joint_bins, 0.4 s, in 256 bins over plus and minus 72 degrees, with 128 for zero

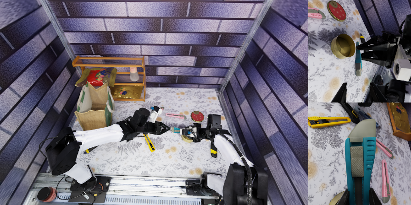R joints -5 70 37 -30 -48 -93, 265 -203 124, 39 71 -59, 86 -5 51, 26. L joints -50 92 58 4 23 -43, 249 -92 179, 21 -86 -46, -46 -51 73, 32. Camera -115 -42 849, 63 3 -77, 3 -100 0

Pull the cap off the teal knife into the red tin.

128 128 128 128 128 128 0 124 136 130 136 123 126 85
